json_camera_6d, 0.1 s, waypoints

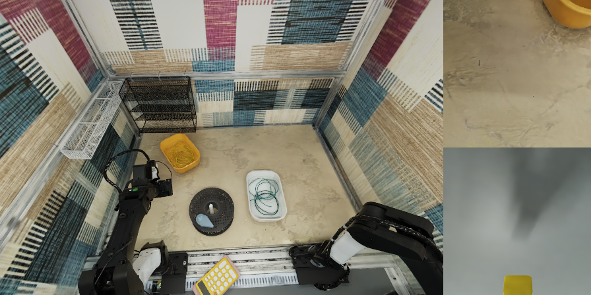R 497 532 587, -16 68 72, 32 72 -61, 13. L -274 174 808, -7 11 99, 99 -12 8, 92. Camera 869, -2 -63 -78
{"right": {"position": [0.497, 0.532, 0.587], "rotation": [0.933, -0.136, 0.334, 0.324, 0.722, -0.611], "gripper": 0.013}, "left": {"position": [-0.274, 0.174, 0.808], "rotation": [-0.124, -0.987, 0.097, 0.990, -0.117, 0.077], "gripper": 0.092}}

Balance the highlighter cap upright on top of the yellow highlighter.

{"right": {"position": [0.547, 0.417, 0.573], "rotation": [0.813, -0.462, 0.354, 0.563, 0.471, -0.679], "gripper": 0.008}, "left": {"position": [-0.274, 0.174, 0.808], "rotation": [-0.124, -0.988, 0.092, 0.990, -0.116, 0.083], "gripper": 0.092}}
